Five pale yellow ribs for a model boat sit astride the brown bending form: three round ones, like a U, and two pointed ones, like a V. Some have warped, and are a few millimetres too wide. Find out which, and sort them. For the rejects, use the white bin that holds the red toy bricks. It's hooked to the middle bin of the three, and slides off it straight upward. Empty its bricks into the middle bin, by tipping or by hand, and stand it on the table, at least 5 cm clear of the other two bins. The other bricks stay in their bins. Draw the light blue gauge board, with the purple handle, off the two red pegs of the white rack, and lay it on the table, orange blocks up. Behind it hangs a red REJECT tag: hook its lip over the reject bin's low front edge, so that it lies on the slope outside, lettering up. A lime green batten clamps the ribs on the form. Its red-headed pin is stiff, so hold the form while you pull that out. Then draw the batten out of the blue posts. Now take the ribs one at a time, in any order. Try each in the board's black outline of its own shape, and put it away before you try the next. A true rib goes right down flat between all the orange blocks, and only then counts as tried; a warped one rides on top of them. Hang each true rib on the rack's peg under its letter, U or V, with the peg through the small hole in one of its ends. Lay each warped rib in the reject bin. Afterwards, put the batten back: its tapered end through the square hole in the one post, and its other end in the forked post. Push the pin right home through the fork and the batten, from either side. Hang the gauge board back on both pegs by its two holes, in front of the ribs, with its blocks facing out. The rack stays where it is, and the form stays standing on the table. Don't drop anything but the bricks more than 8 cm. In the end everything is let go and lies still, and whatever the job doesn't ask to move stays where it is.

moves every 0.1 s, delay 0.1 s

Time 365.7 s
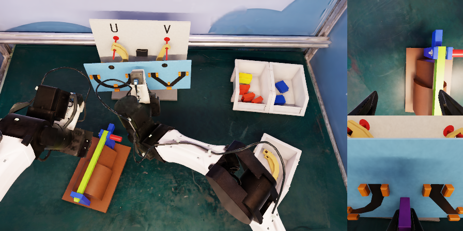C561 R483676373499527596600495503012 L438678329503593536597506475085

R499493511507503506490
R499493510507502506490
R500494510507502506490
R501494508507502506490
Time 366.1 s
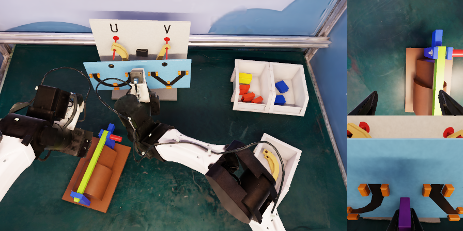C561 R483675374499526597600495502012 L438678329503593536597506475085

R501491507506502506490
R500487505506502506490
R499487503505501505490
R499489501504501504490
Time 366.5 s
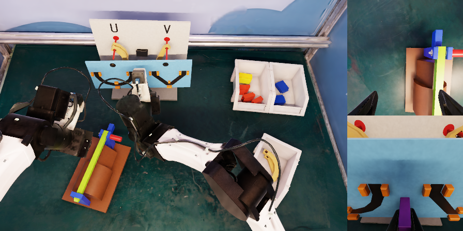C561 R483676376499524597600497501012 L438678329503593536597506475085

R499493501503501503490
R500496500
hold
hold
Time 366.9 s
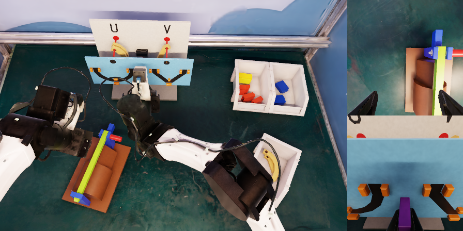C561 R483673377500520598600501500012 L438678329503593536597506475085

hold
R499502499
R499502499
hold
R499502499
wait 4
R500502501
R501502502
R500502502
R500502502
R500502503
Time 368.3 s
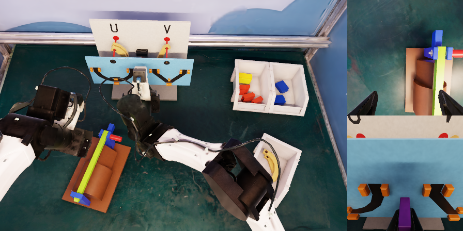C561 R483674377500520598600501500012 L438678329503593536597506475085

R500501503
R500501503
R500501502
R501501502
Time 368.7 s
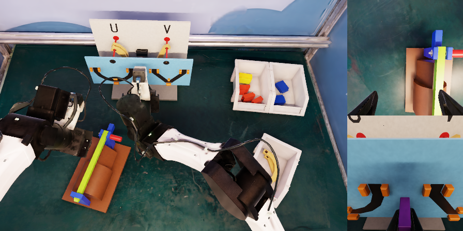C561 R483674377500520598600501500012 L438678329503593536597506475085

R501501502
R501501502
R501501502
R501501502
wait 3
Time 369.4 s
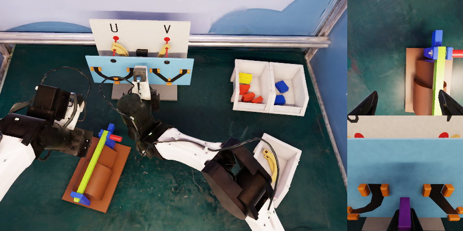C561 R483674377500520598600501499012 L438678329503593536597506475085

hold
hold
hold
hold
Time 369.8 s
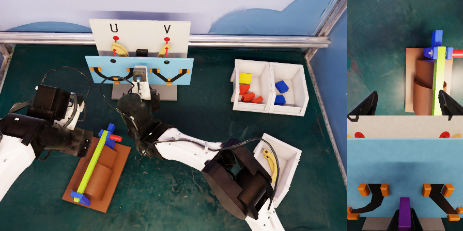C561 R483674377500520598600501500012 L438678329503593536597506475085

R500499501
hold
R500499502
R500500503499500499490
R500501503
R501501503
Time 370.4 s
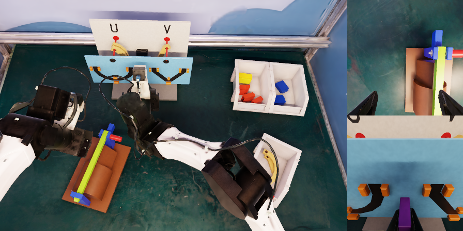C561 R483674378500521598600501500012 L438678329503593536597506475085

R501501503
R501500503
R501500504
R501501505
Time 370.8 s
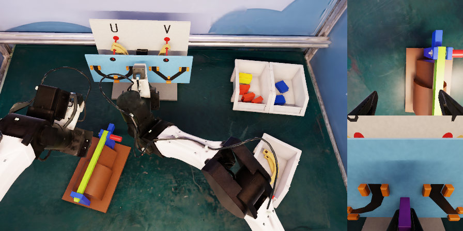C561 R483674379500521598600500500012 L438678329503593536597506475085

R500501507
R501501508
R500500508
R501500508
